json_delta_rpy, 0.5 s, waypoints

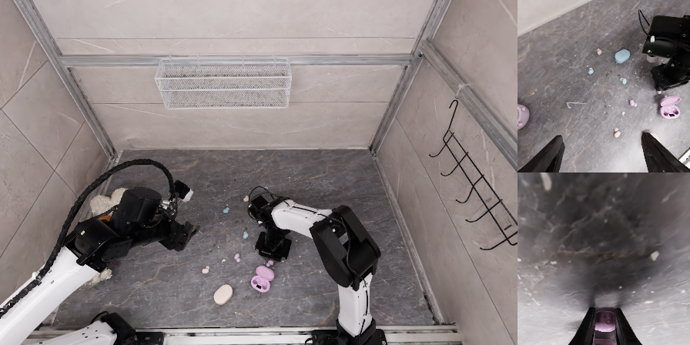R 239 -101 15, -17 5 -98, -32 -95 1, 18. L 243 135 255, 57 -40 -72, -58 -82 -1, 75. Camera -122 -53 891, 64 -1 -77, -1 -100 0

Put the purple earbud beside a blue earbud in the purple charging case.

{"right": {"position": {"x": -21.4, "y": 16.4, "z": 112.3}, "rotation": {"roll": -5.2, "pitch": -14.9, "yaw": 19.0}, "grip": 0.16}, "left": {"position": {"x": 0.0, "y": -0.3, "z": 0.2}, "grip": 0.81}}
